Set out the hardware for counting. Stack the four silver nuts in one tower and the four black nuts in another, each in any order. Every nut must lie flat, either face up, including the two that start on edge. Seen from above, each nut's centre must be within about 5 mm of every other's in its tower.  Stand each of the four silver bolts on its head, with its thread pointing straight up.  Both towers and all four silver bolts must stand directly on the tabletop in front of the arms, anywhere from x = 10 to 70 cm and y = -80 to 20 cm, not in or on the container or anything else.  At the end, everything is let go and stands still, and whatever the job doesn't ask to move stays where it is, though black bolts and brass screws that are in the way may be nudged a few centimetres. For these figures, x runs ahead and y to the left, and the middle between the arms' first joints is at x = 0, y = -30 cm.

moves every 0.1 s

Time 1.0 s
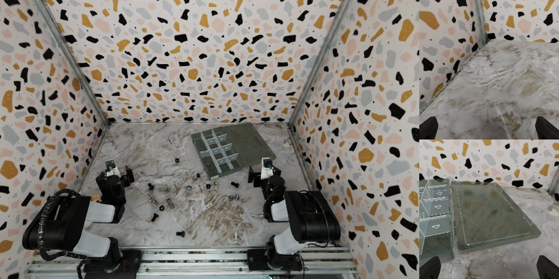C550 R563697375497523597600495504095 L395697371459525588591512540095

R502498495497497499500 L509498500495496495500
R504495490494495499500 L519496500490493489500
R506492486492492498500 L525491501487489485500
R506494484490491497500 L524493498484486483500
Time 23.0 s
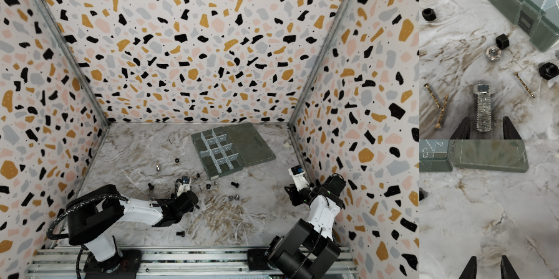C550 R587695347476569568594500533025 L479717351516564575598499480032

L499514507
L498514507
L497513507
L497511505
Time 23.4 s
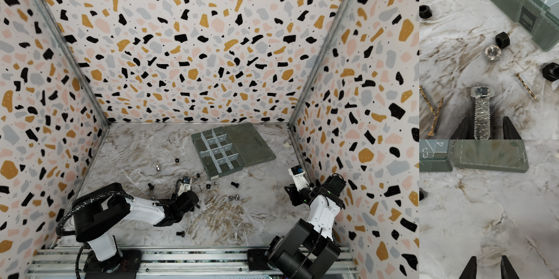C550 R587695347476569568594500533025 L479719353516564575598499480032

L497509504
L497508503
L496508503
L496508503
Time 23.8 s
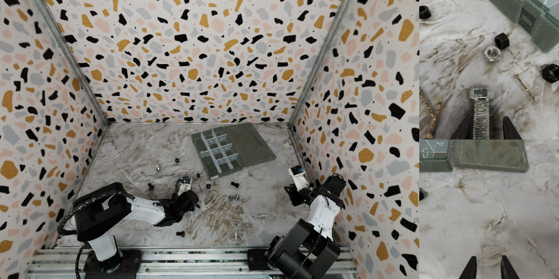C550 R587695347476569568594500533025 L480719353517564575598498480032

L496508502
L496506502
L498503501
hold
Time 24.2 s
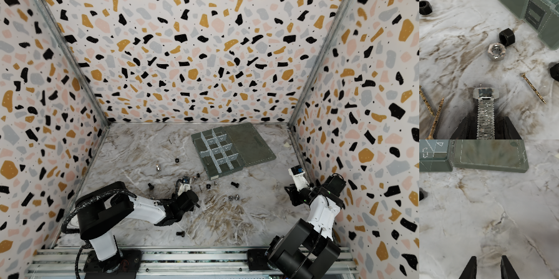C550 R587695347476569568594500533025 L479721354515565575598500480032

hold
hold
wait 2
L500500500501499500468
L500500500501499500468
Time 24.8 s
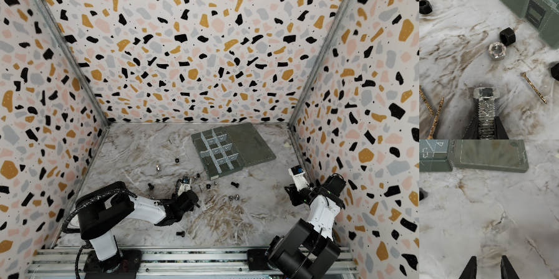C550 R587695347476569568594500533025 L478721354515565575598500480016

L500500500501499500486
L500499500500499500486
L500499500500499500486
L499491500493498500490
L499482499486497500490
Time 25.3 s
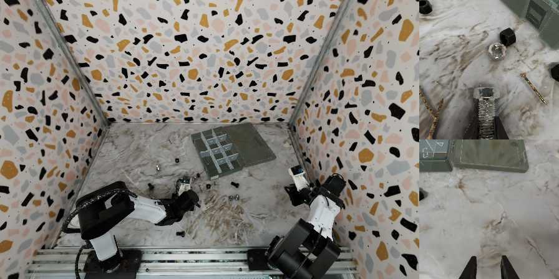C550 R587695347476569568594500533025 L479721354515565575598500481016

L501477495479496500490
L502475491475496499490
L503479484472496500490
L499486478470496501490
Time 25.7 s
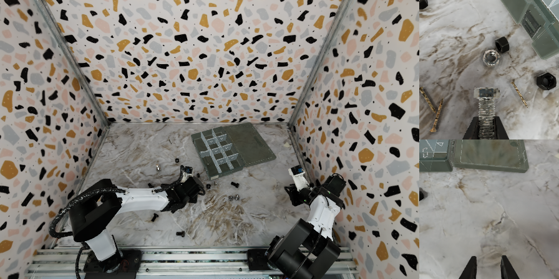C550 R587695347476569568594500533025 L482714354512580559599495486016

L498490473468496502490
L498492471468496502490
L499494469467495502490
L498497468466495502490
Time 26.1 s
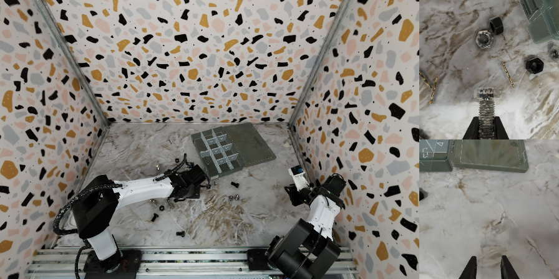C550 R587695347476569568594500533025 L484710350510593536599492492016

L498497466466495503490
L499495466466495502490
L500493465467495502490
L500491465466495502490
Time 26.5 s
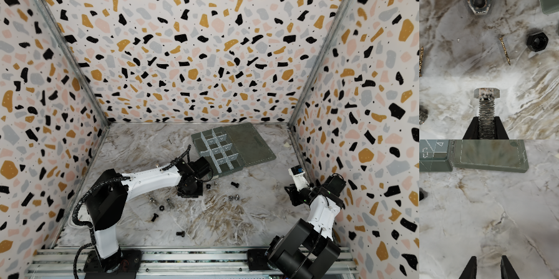C550 R587695347476569568594500533025 L486709345508599512600492498016

L500490464466495502490
L500489464466495502490
L499488463466495502490
L499487462465494502490
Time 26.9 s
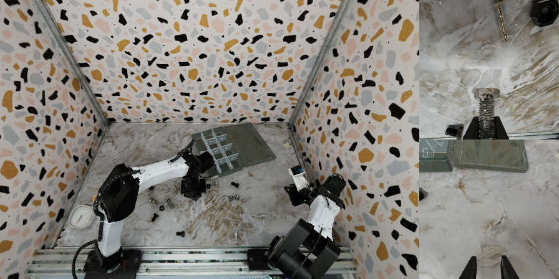C550 R587695347476569568594500533025 L489708340508599487600493504016

L497488467473495502490
L497487468474495502490
L497485469475496502490
L499484473475496501490
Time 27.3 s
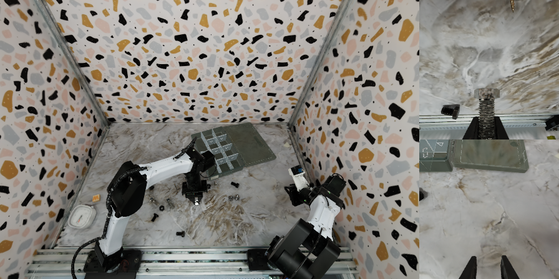C550 R587695347476569568594500533025 L490708335508594466599495509016

L497486476479496501490
L496486476480497502490
L497484475480497502490
L499484476479497501490
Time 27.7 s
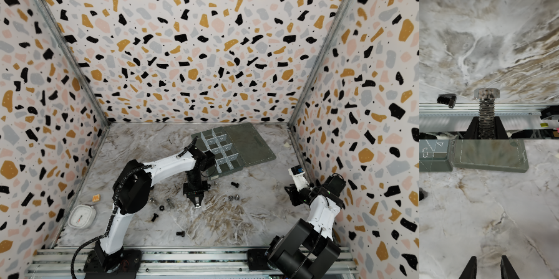C550 R587695347476569568594500533025 L491707333508590457599496511016

L498484475478497502490
L496484477481497502490
L495484480484497502490
L494484482487498502490
